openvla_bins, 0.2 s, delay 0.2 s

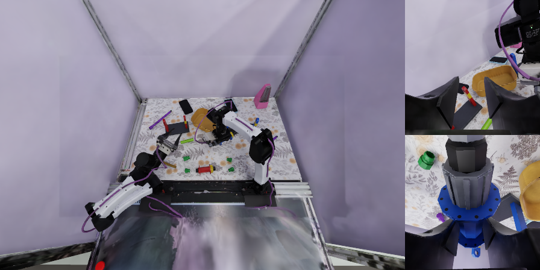R 144 19 939, 7 57 82, -49 -70 52, 34. L -130 -12 739, 56 -82 15, 82 57 8, 43. Camera 958, -2 -51 -86

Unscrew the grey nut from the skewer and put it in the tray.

128 128 128 128 128 128 0 137 136 139 135 118 140 122
